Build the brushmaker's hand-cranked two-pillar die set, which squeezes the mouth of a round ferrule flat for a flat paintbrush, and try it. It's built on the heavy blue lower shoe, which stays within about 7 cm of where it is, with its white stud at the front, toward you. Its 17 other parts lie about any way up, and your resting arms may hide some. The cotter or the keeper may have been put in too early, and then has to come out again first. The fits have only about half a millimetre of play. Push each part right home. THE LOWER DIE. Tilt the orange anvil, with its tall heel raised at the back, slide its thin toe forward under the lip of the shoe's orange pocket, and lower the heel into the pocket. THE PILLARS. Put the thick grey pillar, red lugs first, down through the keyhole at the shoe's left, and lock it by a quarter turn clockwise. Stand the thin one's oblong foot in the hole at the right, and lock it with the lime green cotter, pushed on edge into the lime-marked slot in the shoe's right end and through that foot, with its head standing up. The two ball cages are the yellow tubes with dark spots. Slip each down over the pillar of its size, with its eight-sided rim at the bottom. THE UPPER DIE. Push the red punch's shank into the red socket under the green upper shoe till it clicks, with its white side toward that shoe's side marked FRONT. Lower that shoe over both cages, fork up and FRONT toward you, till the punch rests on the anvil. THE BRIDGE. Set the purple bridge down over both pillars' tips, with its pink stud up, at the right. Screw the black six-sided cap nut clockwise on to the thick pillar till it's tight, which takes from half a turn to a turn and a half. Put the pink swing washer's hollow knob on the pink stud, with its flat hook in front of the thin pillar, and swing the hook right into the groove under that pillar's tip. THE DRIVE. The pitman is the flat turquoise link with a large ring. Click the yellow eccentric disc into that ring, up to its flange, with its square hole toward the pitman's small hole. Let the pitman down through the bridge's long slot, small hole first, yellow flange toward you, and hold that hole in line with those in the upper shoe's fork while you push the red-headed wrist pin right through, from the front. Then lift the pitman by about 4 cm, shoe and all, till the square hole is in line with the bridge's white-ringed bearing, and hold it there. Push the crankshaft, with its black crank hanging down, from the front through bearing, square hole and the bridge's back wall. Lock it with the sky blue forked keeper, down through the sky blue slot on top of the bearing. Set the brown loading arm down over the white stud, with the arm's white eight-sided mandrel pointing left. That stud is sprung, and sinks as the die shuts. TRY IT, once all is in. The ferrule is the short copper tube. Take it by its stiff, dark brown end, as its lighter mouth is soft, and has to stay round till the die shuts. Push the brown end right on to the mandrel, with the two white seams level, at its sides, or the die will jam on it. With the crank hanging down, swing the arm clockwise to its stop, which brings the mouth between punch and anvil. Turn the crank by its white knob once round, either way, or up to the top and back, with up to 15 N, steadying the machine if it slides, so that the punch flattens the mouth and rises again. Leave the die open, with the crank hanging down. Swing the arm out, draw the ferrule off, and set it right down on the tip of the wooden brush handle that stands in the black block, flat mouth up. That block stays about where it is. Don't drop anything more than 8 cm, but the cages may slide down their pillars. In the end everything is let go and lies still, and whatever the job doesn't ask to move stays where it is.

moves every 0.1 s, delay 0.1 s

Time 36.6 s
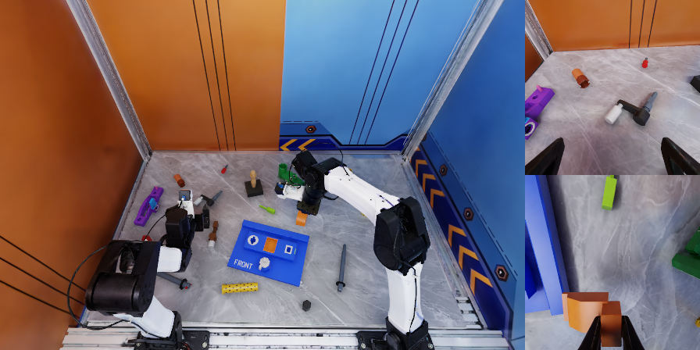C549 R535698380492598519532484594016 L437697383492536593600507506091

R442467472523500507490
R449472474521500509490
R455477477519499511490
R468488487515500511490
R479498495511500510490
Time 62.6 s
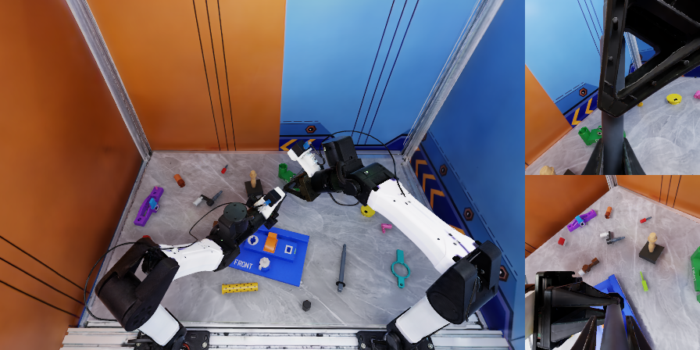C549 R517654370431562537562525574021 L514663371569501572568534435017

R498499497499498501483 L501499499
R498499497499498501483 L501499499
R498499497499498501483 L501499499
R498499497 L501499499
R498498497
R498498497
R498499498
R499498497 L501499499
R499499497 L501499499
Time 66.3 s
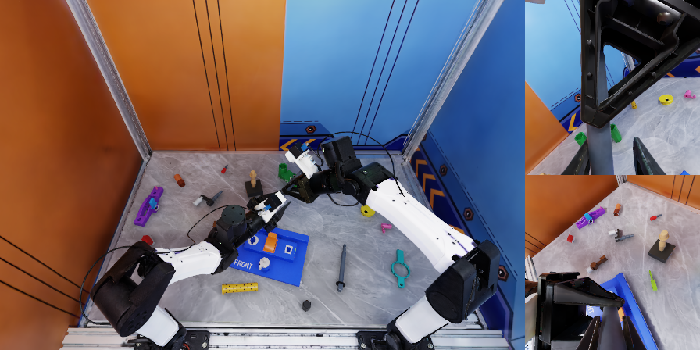C549 R515654367427561531558529576018 L515662367573499568563537432039

R504500507503503498490 L475506489496495499500
R503500504 L483509496495496499500
R502500501 L488514500494496500500
L490513502494496500500
L491512502494496500500
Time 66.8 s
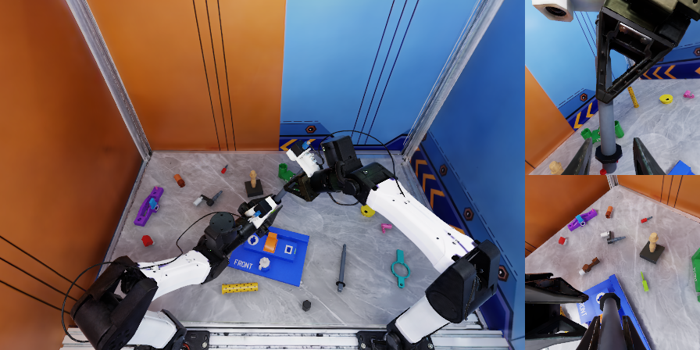C549 R517654370430562536562525575018 L509660362572497569565538434039

L491512502494496500500
L491512502494496500500
L492510502495497500500
L494505502497497500500
L497502502
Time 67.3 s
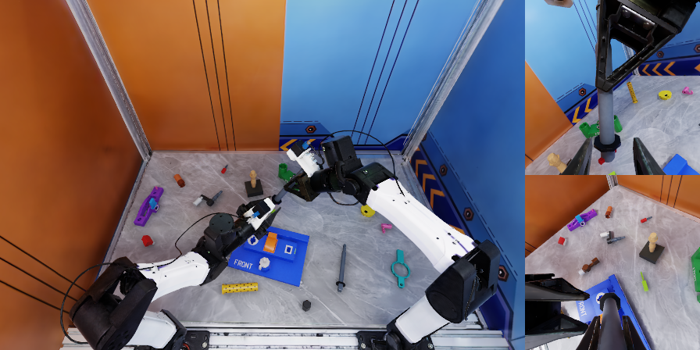C549 R517654370430562536562525575018 L508662362571500570566535433039

hold
hold
hold
hold
hold
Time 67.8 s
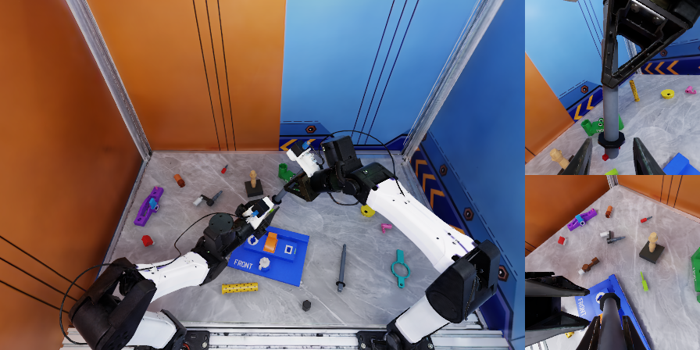C549 R517654370431562536561525575018 L507663363570501572567534434039

R497504497501495497490 L498506497498502502500
R494509496502490493490 L495511495495503505500
R487515495503483488490 L485515495492506513500
R482524495503477484490 L477515497490508519500
R475536491503470480490 L466523497488512524500
R471543485503463478490 L462531494485516527500
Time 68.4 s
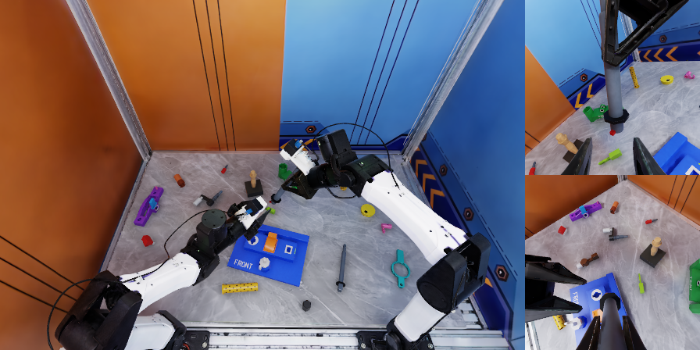C549 R515653370431565532554516582018 L501665363569510572565535432039

R468546480503458478490 L457540484481519525500
R469547476503455479490 L456545472477522521500
R472549472503454481490 L458537459476524511500
R475550468502454483490 L460527451476524502500
R479548467501456486490 L466508446479521490500
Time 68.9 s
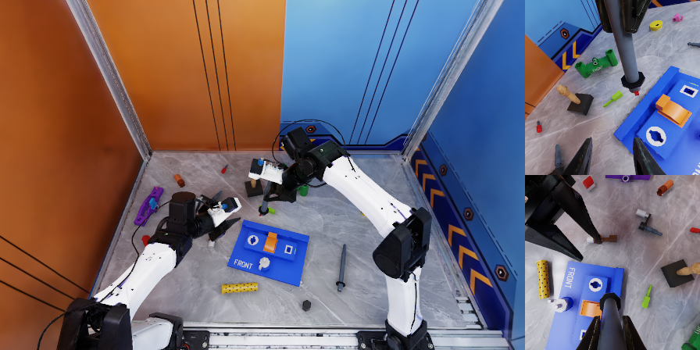C549 R501665369439579508512499599018 L479677363568544559548534419039

R481545467500459488490 L470493445482518481500
R484540470499464491490 L477478452488513475500
R485535473499469493490 L481467460493508472500
R488532479499478496490 L488466470497504473500
R491531484498486497490 L490467479500501475500
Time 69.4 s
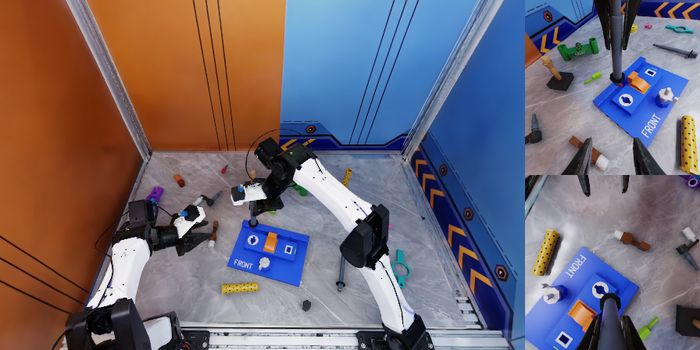C549 R491677362449585488462490592018 L459677349579543544545508411039

R498531485495492497490 L494473487501500480500
R501530486494496496490 L494476493502499484500
R501522487494498497490 L498481496502500488500
R500510489496498498490 L501484498502501491500
R498501490498498500490 L503487499502502493500
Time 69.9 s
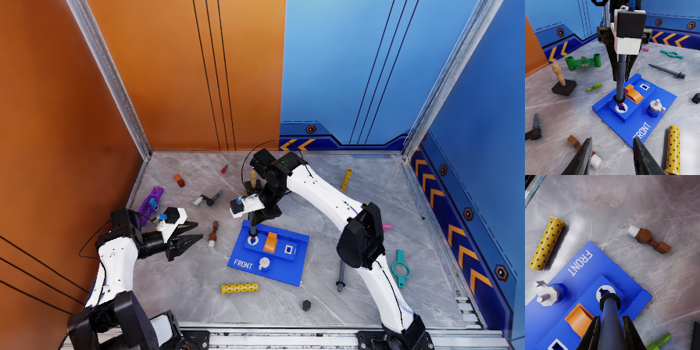C549 R490687360454587482455494589018 L454672345583531547549501413039

R499501490497498499490 L503488499502502494500
R499501489497499499490 L503488500502502494500
R500501489497499499490 L503488500501502494500
R500501489497499499490 L502490500501501495500
R501500491497499499490 L502494499500501496500
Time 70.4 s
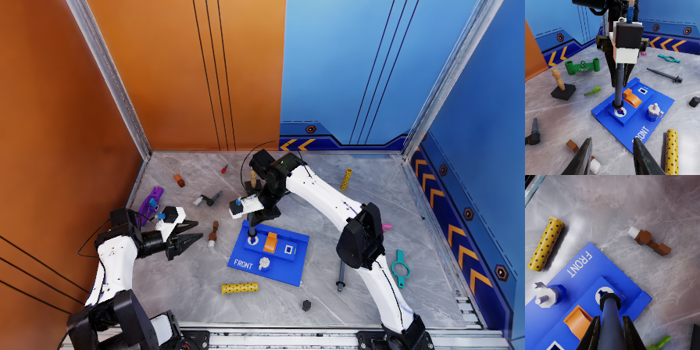C549 R490687360453587482454494589018 L455670345584528547548501412039

R502498495 L501497499
R502498497
R501498499
R501498500
hold
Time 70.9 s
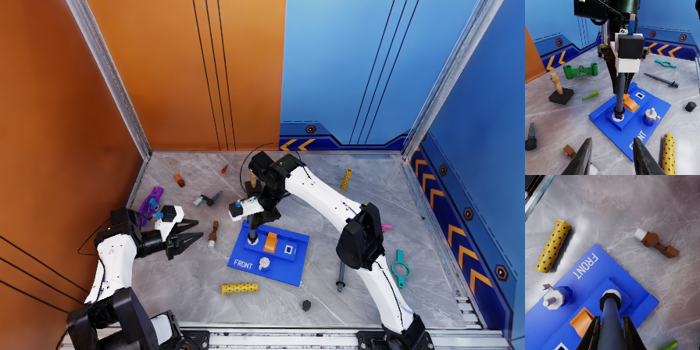C549 R490687357454587479453497588018 L455668345586524546547499412039

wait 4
R500501502
R499502503501501501490
R499504503
R500505503
R500505503
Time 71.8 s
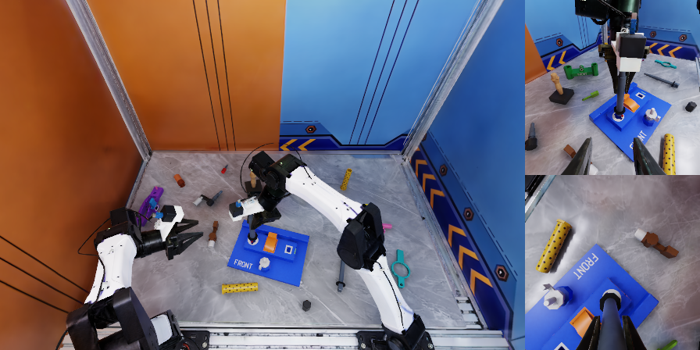C549 R490687357454586480453496588018 L455668345585524546547499412039

R499505504
R499505503
R500505502
R500505502
R500503502
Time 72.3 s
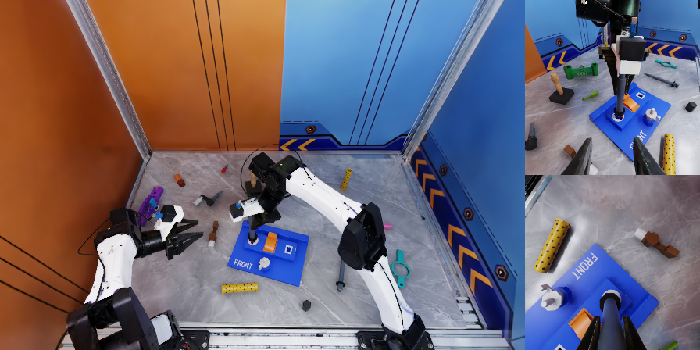C549 R490688357454586480453496588018 L455668345585524546547499412039

R499502503
R500502502
R500502502
R500502501
hold
